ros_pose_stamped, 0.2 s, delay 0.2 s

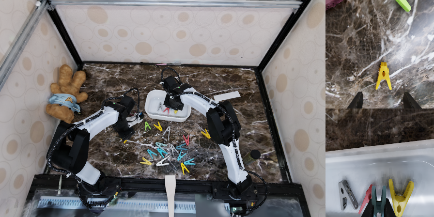R 426 -22 40, 30 10 -95, -22 -96 -17, 15. L 245 210 56, 2 0 -100, -75 -66 -2, 51. Camera -126 17 961, 50 1 -87, 3 -100 0
right_pose: {position: {x: 0.4256, y: -0.0217, z: 0.0398}, orientation: {x: -0.979, y: 0.125, z: -0.146, w: 0.070}}
right_gripper: {position: 0.0153}
left_pose: {position: {x: 0.2448, y: 0.2097, z: 0.0556}, orientation: {x: -0.912, y: 0.411, z: -0.007, w: 0.006}}
left_gripper: {position: 0.0514}

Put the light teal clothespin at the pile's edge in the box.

right_pose: {position: {x: 0.4281, y: -0.0202, z: 0.0405}, orientation: {x: -0.978, y: 0.124, z: -0.150, w: 0.073}}
right_gripper: {position: 0.0000}
left_pose: {position: {x: 0.2426, y: 0.2093, z: 0.0554}, orientation: {x: -0.912, y: 0.409, z: -0.004, w: 0.001}}
left_gripper: {position: 0.0525}
